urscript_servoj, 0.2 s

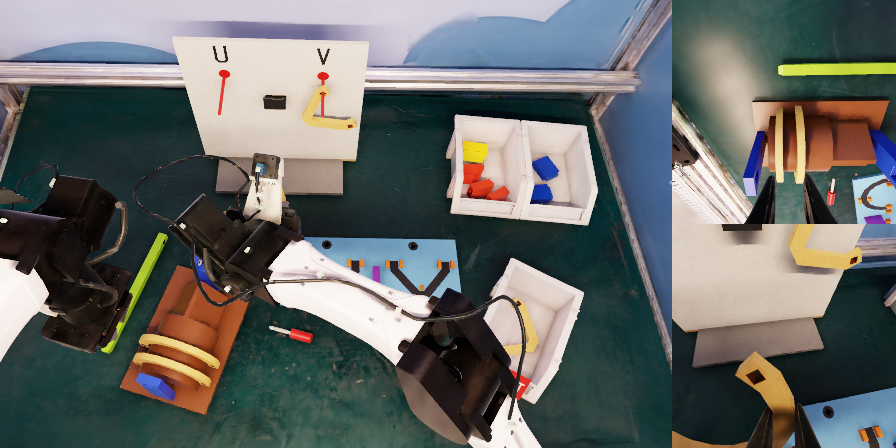R joints 54 132 112 -39 51 49, 421 52 131, 81 -21 -55, -21 -98 6, 13. L joints -9 82 72 -79 1 -82, 232 263 151, 0 0 -100, 96 -29 0, 21. Camera -2 -3 859, 48 -4 -88, -2 -100 3
servoj([0.9426, 2.3052, 1.9634, -0.6831, 0.8845, 0.8538]) # right
rq_move(220) # right
servoj([-0.1516, 1.4345, 1.2492, -1.3712, 0.0164, -1.4263]) # left
rq_move(200) # left

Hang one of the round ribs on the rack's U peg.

servoj([0.9579, 2.3035, 1.8656, -0.1996, 1.0331, 0.4641]) # right
rq_move(255) # right
rq_move(199) # left
